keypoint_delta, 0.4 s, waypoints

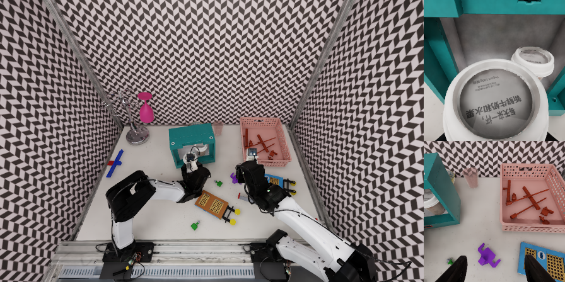R 145 670 415, -1 50 86, 100 0 1, 63. L -116 783 500, -21 29 94, 98 -1 22, 53. Camera 878, -1 77 64, 100 1 0

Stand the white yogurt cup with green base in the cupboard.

R500500500504500500496500500 L494516525483471505493471501
